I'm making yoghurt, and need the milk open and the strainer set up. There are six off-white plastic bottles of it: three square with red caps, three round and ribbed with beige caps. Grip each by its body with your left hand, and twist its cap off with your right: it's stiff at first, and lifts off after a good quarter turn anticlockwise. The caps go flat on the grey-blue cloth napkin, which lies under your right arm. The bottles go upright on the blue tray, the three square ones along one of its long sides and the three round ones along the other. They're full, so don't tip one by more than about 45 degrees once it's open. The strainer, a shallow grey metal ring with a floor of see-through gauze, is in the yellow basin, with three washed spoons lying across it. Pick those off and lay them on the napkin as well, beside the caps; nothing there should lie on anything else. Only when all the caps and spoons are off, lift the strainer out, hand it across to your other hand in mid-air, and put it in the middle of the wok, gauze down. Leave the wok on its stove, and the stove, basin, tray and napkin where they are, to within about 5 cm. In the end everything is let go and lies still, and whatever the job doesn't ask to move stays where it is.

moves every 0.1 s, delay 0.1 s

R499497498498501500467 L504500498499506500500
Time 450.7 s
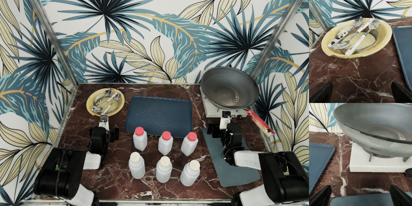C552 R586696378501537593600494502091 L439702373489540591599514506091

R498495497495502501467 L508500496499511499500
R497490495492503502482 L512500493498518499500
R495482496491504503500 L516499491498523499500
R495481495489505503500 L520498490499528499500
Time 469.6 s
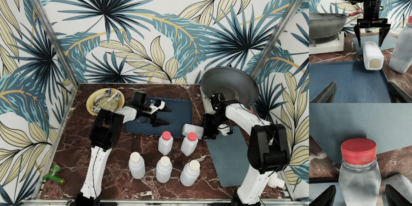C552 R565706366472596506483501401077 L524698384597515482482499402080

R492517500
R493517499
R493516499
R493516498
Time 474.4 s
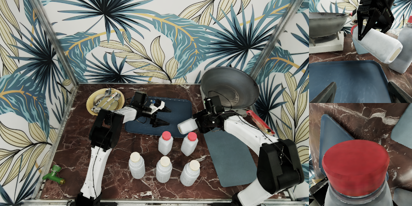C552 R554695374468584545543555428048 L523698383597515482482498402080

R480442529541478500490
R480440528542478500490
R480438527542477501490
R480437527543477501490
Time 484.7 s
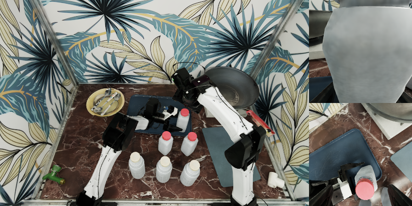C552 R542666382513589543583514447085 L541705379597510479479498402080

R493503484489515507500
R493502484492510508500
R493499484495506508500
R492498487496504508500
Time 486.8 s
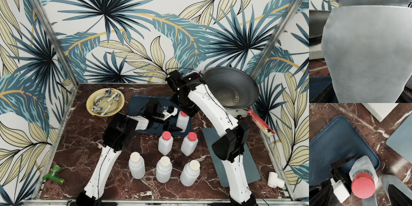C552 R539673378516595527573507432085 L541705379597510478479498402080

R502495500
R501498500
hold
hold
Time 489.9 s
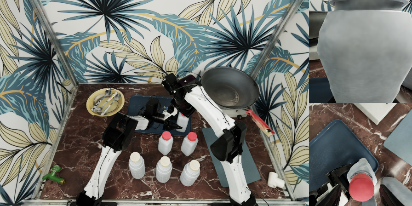C552 R540675378523593529571504430060 L541705378597510478478498402048

hold
R500502499499499500500
R500505499497498500500
R500507499496497500500
R500509499495496500500
R498510498494496500500
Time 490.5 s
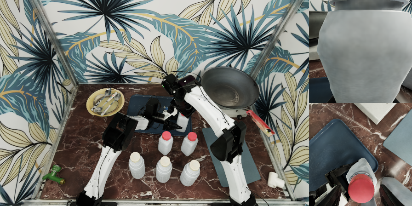C552 R540676378524593528571503430060 L541705378597510478478499402048

R498508497495496501500
R498506497496497501500
R499502497497498501500
R498499498498498502500
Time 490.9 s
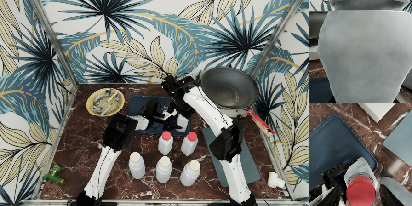C552 R539678378524594525573500431060 L541705378597510478478498402048

R498499498498498502500
R498499498498498502500
R499499499
R499498499
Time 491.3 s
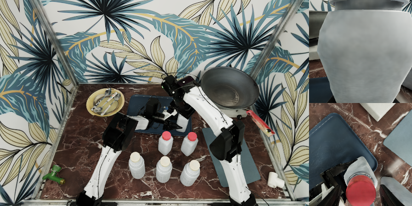C552 R539679377523594524573500432060 L541705378597510478478498402048

R500498499
R500498499
hold
hold
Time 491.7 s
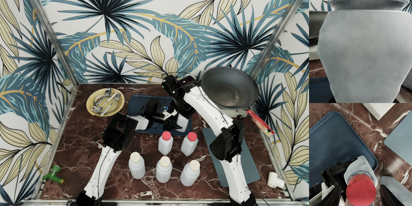C552 R539679377522595524574500433060 L541705378597510478478498402048

hold
R500498500501500500460
R500498500501500500460
R500498501501500500460
R500498501501500500461
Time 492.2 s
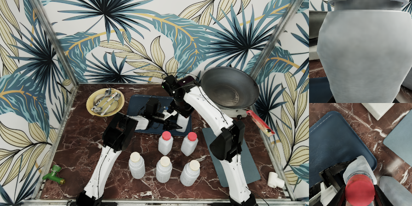C552 R539679377522595523574499433040 L541705378597510478478498402048

R500498501501500500461
R500499501501500500461
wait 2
R500499501501492500490
R500499501501484500490
R500499501500477500490
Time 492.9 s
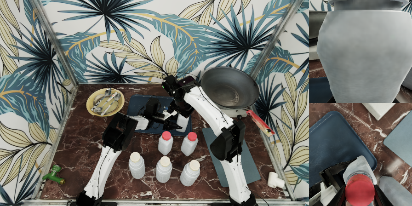C552 R539679377522595524576500434040 L541705378597510478478498402048

R499499502500472500490
R498499502500470500490
R497499502500469500490
R497498502500469501490
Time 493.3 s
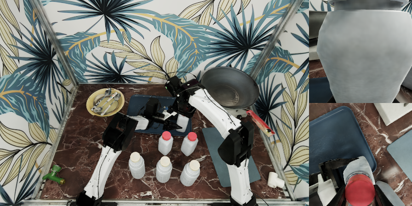C552 R540679377516594529589499454040 L541705378597510478478498402048

R497498502500469501490
R497499502500469501490
R496499502500469501490
R496499501500469501490
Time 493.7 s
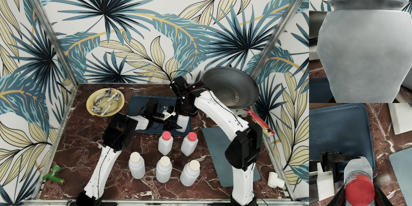C552 R540679377507595531598499481040 L541705378597510478478498402048

R495499501500469501490
R495499501500469502490
R494499501500469502490
R494499501501468503490
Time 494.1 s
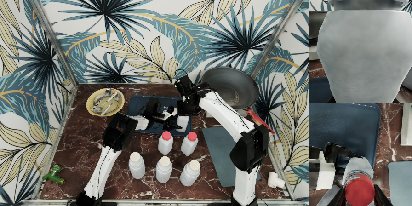C552 R541679377499595531600498508040 L541705378597510478478498402048

R493499501501467502490
R493499499501464501490
R493499498501462500490
R493499497501460500490
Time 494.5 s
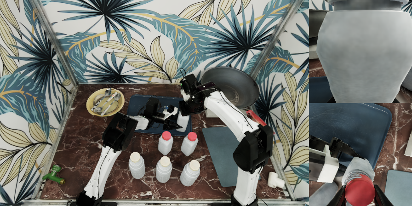C552 R542679378490595529596502528040 L541705379597510479479496402048

R492499496501458499490 L499501498
R492499495501457499490 L499501497502502499490
R493499494502456499490 L499501496
R492499494501456499490 L499501496
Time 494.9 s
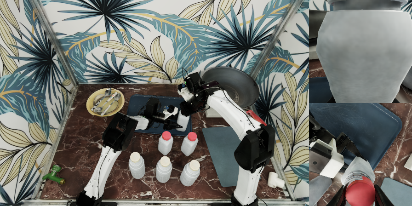C552 R542679379483595526586502551042 L541705379597510480480498402048

R491499494501456500490 L499501496
R491499494500456500490 L499500496
R491500492500454500490 L499501496
R491497491500462500490 L499500496
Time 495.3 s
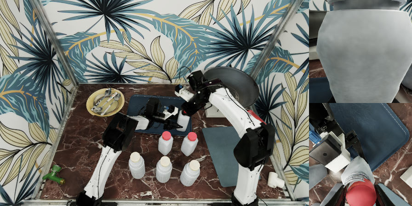C552 R542678380477595521569501572043 L542705379597511480480498402048

R491494491500470501490 L499501496
R491488491499479501490 L499501496
R493483493499485502490
R495484495500490502490 L500502502
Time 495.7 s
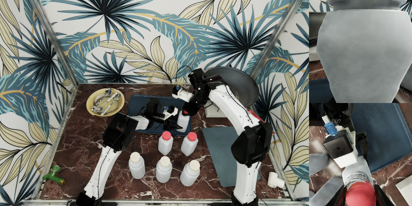C552 R541677379474595514552501585042 L541704378597509477477498403048

R495485495501491503490 L500502502
R495485496502492503490 L501503503
R494485498503493504490 L500503504501497501490
R494485499503493504490 L500503504500497501490
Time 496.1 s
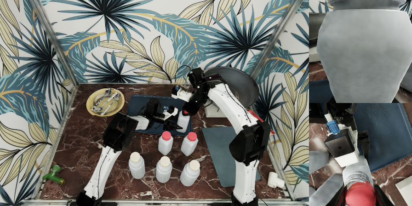C552 R541677378475596512550502587042 L541704377597509476476498403047

R494486499503494504490 L500504504500497501490
R494487499503494504490 L500504504500497501490
R494488499502497504490 L500505503499497502490
R494490499502499504490 L499506503498497502490
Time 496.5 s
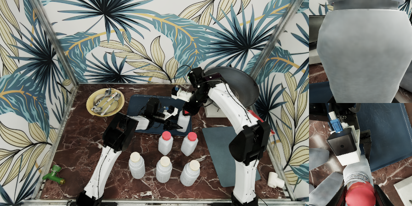C552 R541676378475596511545501589042 L542703377597508476475501403047

R495491500501500504490 L499506503497497503490
R495493500501501504490 L499508503497497503490
R495493500501501504490 L499508503497497503490
R495493500501501504490 L499509503497497503490
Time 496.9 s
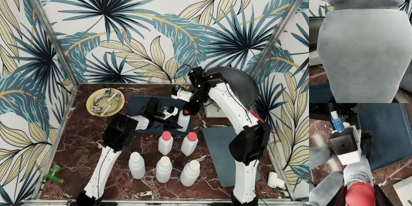C552 R541675378474596511544501590042 L542702377597508475475502403047

R496494501501501503490 L499508503497497503490
R497494501501502503490 L499508502497497502490
R497494501502502503490 L499508502498498502490
R497494501502501502490 L499508502498498502490
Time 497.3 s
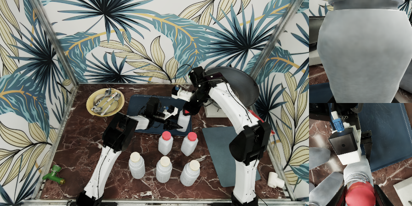C552 R541675378473596511544502590042 L542702377597508475475501403047

R497495501502501502490 L499508502498498502490
R498495502502501502490 L500508503498498502490
R498495501 L500508503498498502490
R498495501 L500507503498497502490
R498495501 L500507503498497502490
R499496501 L501508502498497502490
R499496501 L501508502498498502490
R499497501 L501510502497498502490
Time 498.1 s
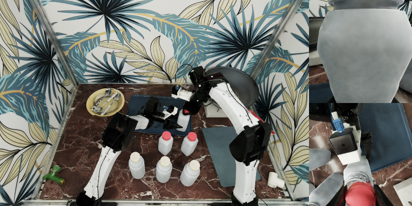C552 R540674378472595512544502590041 L541702378597508475475502403047

L501511502497498502490
L501512502497497502490
L501512502497497502490
R497499501 L501512502497497503490
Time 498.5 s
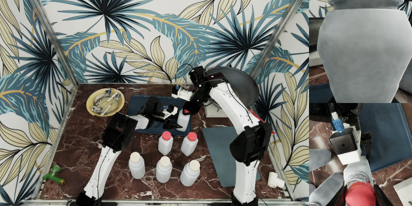C552 R540674378472595512545502590041 L541701377597508475475502403047

R494500501 L501512502497497503490
R492500501 L501513502497497503490
R490500501 L502512502498497502490
R491500501 L502512502498497502490
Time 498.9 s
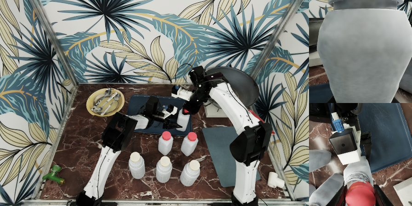C552 R540674378471595513545502589041 L541701378597507475475502403047

R492500501 L503513501498497503490
R493500501 L503513502498497503490
R493500501 L503513501497497503490
R493500501 L503512502498497503490
R493500501 L503512502498497503490
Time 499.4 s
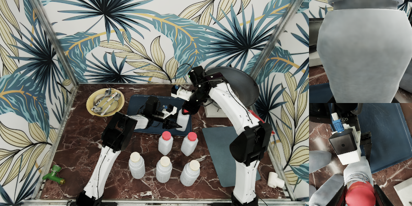C552 R539674378472595513546502589041 L540701378596507475474502403047

R494501501 L503512502498497503490
R495502502 L504514502497496503490
R496504501 L504516502497496503490
R497505501 L504517502496496504490
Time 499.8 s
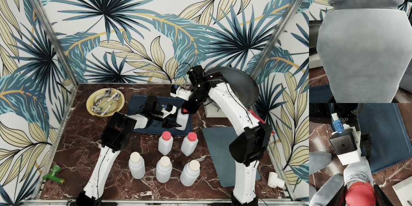C552 R539672378472595514545500589041 L540700378597507475475504403047

R497506501 L503518502496496504490
R497506501 L504518501496496504490
R498506501 L504518501496496504490
R498506500 L504518501496497504490
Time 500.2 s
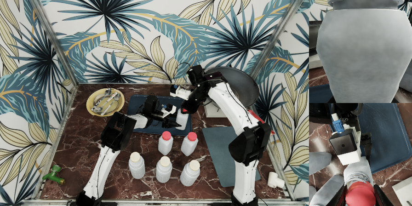C552 R538672378472595514545500589041 L540700378597507475475504403047

R499505500 L505518501496497504490
R499505500 L505517501496497504490
R499504500 L505516501496497503490
R499503500 L506516501496497503490
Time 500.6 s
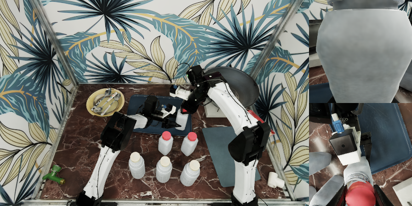C552 R538673378472595514545500589041 L539700378597507475475503403047

R499503500 L505515501496497503490
R499503500 L505515501496497503490
L505514501496497503490
L505512501496497503490
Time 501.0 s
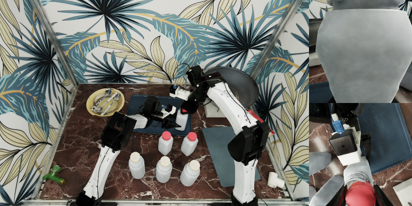C552 R538673379472595513545501589041 L539701378597507475475503403047

L505512501496497503490
L505512501497497503490
L505512501497497503490
L505512501497497503490
L505512501497497503490
L505511501497497503490
L505512501497497503490
L505512501497497503490
L505511501497497503490
L505511501497497503490
L505511501497497502490
L505510501497497502490
R500498499 L505510501497497502490
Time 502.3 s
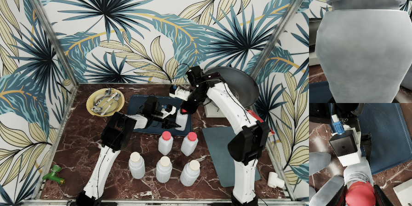C552 R538674379472595513545501589041 L539702379597508476475503403047

R501498499 L505510500497497503490
R501498498 L505510500497497503490
R500498498 L505510500496497503490
R501498498 L505509500497497502490
R500498498 L505509500497497502490
R501497498 L505513500497497502490
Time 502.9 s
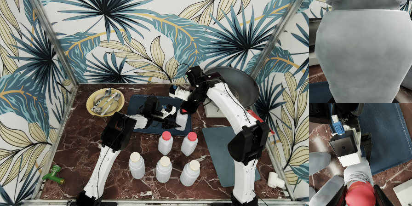C552 R538674379472595513545501589041 L539702379597508476476503403047

R501495499 L504516500496498503490
R501495499 L505516500496498503490
R501493499 L504519500496498503490
R500491499 L504521501497498503490
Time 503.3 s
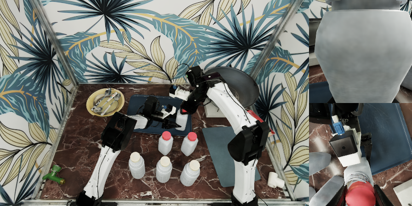C552 R538674379472595513545501589041 L540702379597507476476503403047

R500491499 L504521501497497503490
R500491499 L503521501496497503490
R500492499 L503521500496497503490
R500492500 L503522500496497503490
